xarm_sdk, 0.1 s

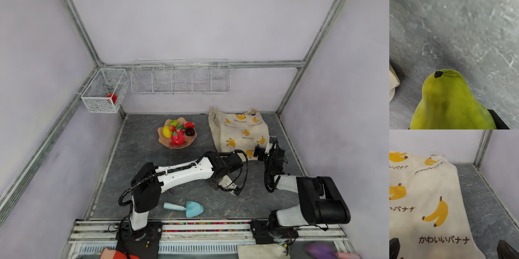R 376 -350 118, 91 -27 -31, -25 -96 11, 96. L 194 -51 122, 23 -9 -97, -74 63 -24, 53. Camera -121 49 882, 64 0 -77, -1 -100 -1
right.set_servo_cartesian([376.0, -350.2, 117.7, 160.8, -71.0, 3.7])
right.set_gripper_position(844)
left.set_servo_cartesian([193.7, -51.2, 122.2, -166.3, 4.2, -129.1])
left.set_gripper_position(469)

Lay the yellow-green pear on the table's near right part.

right.set_servo_cartesian([376.0, -350.2, 117.9, 160.9, -71.1, 3.7])
left.set_servo_cartesian([166.2, -60.6, 129.1, -164.5, 7.1, -136.6])
left.set_gripper_position(442)
